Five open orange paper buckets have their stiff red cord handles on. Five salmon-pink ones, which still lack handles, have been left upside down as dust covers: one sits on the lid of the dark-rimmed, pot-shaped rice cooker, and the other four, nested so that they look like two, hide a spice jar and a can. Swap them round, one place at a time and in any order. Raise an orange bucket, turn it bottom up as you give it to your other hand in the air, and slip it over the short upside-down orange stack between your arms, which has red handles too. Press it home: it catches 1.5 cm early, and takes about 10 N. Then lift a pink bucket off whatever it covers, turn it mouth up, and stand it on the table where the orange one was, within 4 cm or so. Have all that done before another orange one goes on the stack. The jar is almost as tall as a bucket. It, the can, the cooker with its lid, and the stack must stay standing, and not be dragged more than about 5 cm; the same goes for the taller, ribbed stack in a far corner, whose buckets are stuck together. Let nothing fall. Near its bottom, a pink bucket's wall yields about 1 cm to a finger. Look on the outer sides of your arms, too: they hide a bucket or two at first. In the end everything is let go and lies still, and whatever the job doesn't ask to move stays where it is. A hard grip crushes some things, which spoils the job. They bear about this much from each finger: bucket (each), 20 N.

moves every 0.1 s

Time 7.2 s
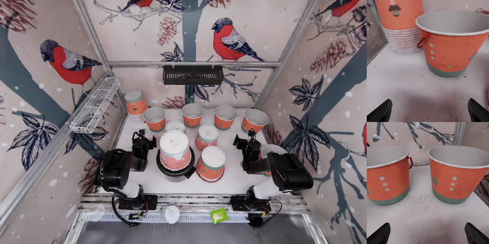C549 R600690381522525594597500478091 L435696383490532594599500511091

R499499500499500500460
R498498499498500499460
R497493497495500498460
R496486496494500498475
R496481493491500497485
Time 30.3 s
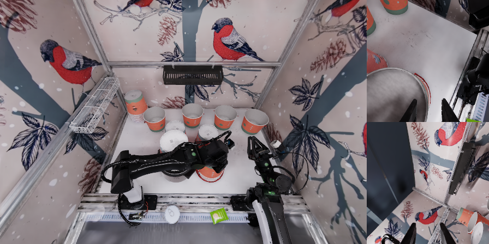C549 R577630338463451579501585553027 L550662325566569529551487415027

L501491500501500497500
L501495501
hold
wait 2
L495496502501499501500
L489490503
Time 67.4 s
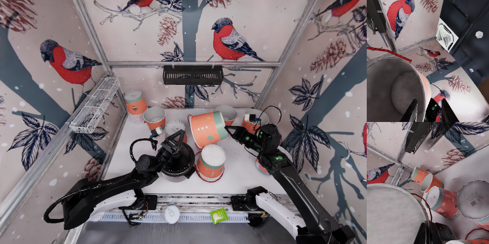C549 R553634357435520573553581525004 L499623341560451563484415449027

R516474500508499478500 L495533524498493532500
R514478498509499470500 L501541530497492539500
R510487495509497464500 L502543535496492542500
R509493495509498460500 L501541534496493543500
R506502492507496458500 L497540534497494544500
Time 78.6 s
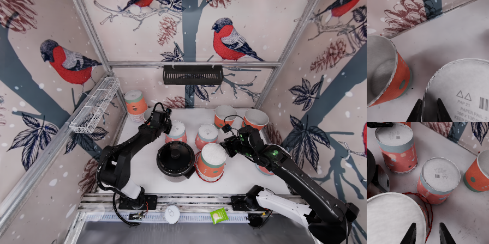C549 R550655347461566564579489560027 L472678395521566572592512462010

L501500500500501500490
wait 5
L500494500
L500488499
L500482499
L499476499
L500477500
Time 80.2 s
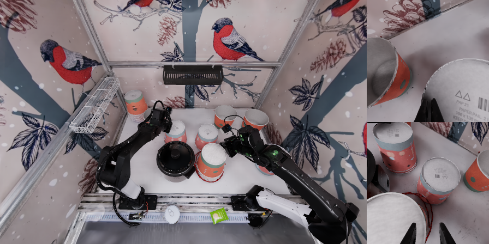C549 R550655347461566564579489560027 L473676395522568570591511461003

L499486501
L499488501
L499490501
L499495500
hold
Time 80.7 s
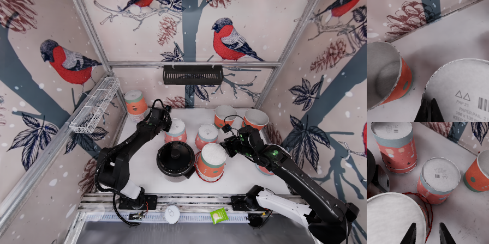C549 R550655347461566564579489560027 L473672395522566572591512461003

hold
hold
hold
R498499501500500501523 L500494500
R497497501499500503523 L500487500
R493492504499501508512 L500474499
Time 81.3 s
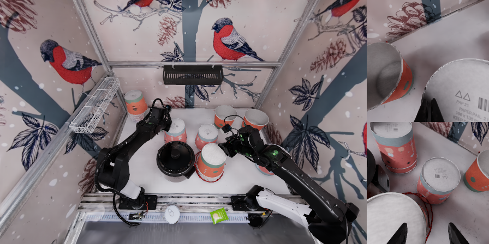C549 R550655347461566564579490560049 L473670395522566572591512461003

R489487507499502513500 L499465498502500500500
R482479511499502521500 L498458494503500499500
R477471515500503526500 L497457491503500499500
R473465517500503531500 L497456490502500500500
R471461518500502533500 L497457490501500500500
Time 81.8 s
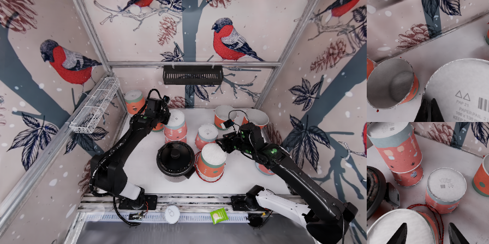C549 R545650351450558564582509556049 L472650394524560577592512462003

R472458519500502535500 L496458494502500495500
R472457519500501536500 L494459498503499490500
R473456518499500536500 L495470502502498478500
R474457517499500535500 L499479505502498468500
R476459517498499535500 L504491504500499461500
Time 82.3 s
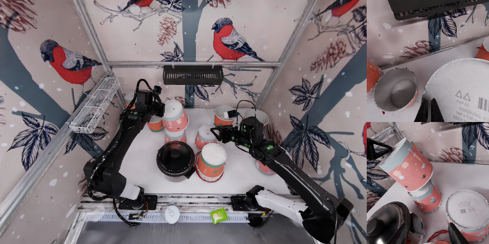C549 R538637358434536566575540553049 L468635395531550581594495467003

R477459517498498534500 L509500504500501457500
R479460517497498534500 L512505503499502455500
R480461516497497533500 L513504503499503454500
R482461515498497533500 L514500502500503454500
R484461515498497533500 L513496500500504454500
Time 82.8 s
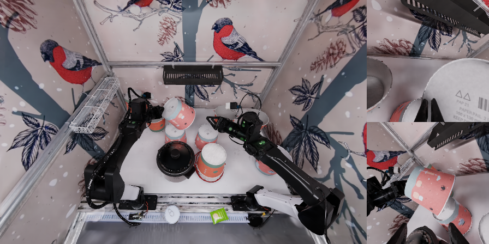C549 R531626365425512565554567550049 L470642395550533580580446472003

R486461515498496532500 L513495498500504455500
R487461514498496532500 L512493496500505456500
R490465512499496528500 L515492493500506458500
R492467509500496525500 L518491491501507459500
R495473505501496519500 L524490488501507462500
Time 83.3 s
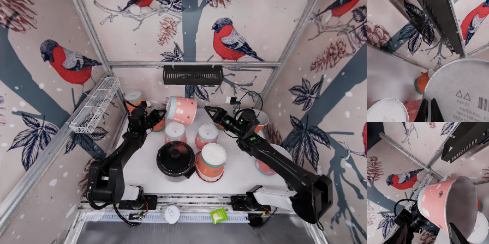C549 R527616371423491564530583548049 L474644393562508578542413475003

R497478502501497515500 L529492487500508464500
R498483500501497510500 L527494489500507472500
R499488499502498507500 L521495492500505478500
R499492500501498504500 L510496496501502486500
R498494500501499503500 L505500499501501492500
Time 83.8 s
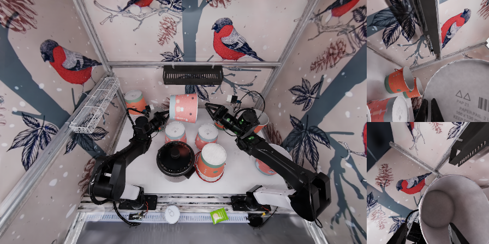C549 R527613371424484562521585548049 L482641389567489573514405473003

R498496500 L502505501499500496500
R498496500 L502510501
R500496501 L502512502
R500497500 L502512502
R500497500 L502511502
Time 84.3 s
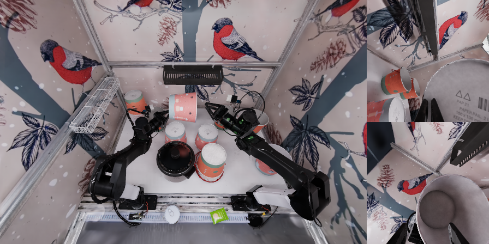C549 R527612371424482562520585548049 L482641389567488573512404473003

L502508501
L501503500
hold
hold
hold
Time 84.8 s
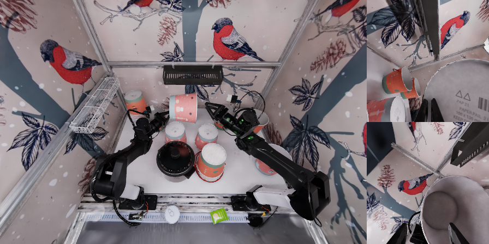C549 R527612371424482562519585549049 L483642389567488573511404474003

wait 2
R493498501
R486497503500499499500
R476494505
R468494504500499497500
R469498506
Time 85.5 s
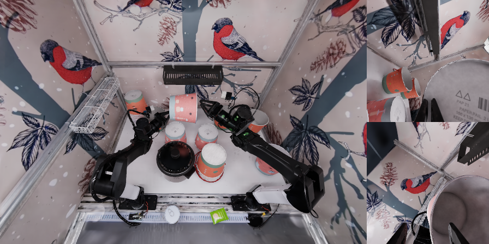C549 R518608372421481559517585551049 L483642389567488573511404474003

R474503509499502497500
R481508511499504497500
R483509510499504498500
R490506507499503498500
R495502503
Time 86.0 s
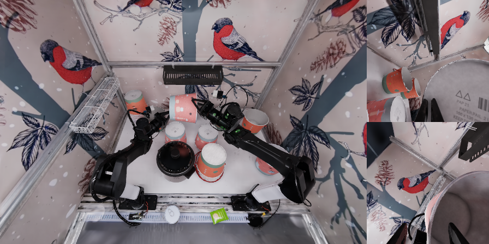C549 R511610376421483559518585549049 L483642389567488573511404474003

hold
hold
hold
hold
hold
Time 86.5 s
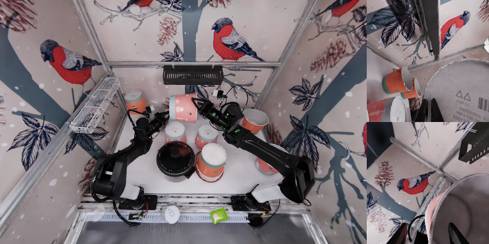C549 R511609376422482560519585550049 L483642389567488573511404474003

hold
hold
hold
R500500500500500500460
R500500500500500500460
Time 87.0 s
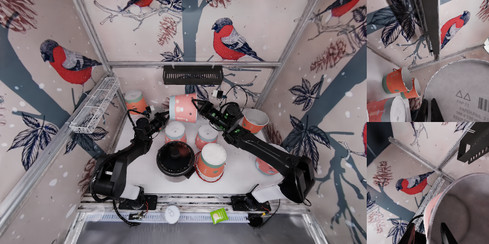C549 R511610376422483561521585549020 L483642389567488573511404474003

R500499499500500500477
hold
hold
hold
hold
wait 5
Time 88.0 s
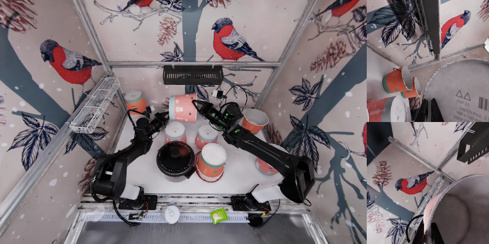C549 R511610376422484561521584549007 L483643389567489573511404475003

L500500500501500500525
L500500500501500500525
L500499500501500500515
hold
hold
